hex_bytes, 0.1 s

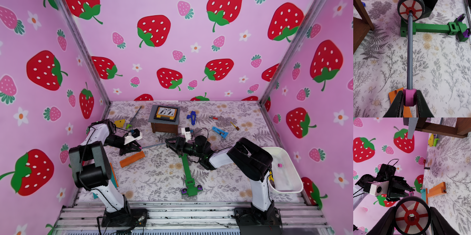R -48 749 442, -94 6 34, 10 99 11, 49. L -206 761 418, 73 68 6, 15 -8 -98, 17. Camera 885, -1 77 64, 100 1 0

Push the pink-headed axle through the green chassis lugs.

7EF7FD816800800800EDD800800800800800800FFF
